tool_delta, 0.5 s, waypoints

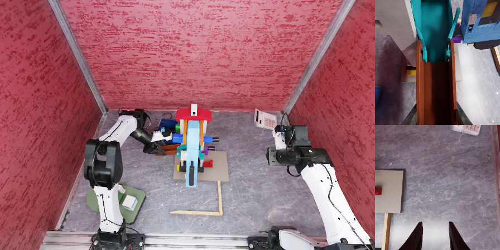R 351 673 404, 1 85 52, 100 0 -2, 33. L -106 760 486, 69 71 -14, -6 -13 -99, 39. Camera 898, 0 76 65, 100 -1 0

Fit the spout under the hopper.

R500500500500500500500 L496503500513496511461
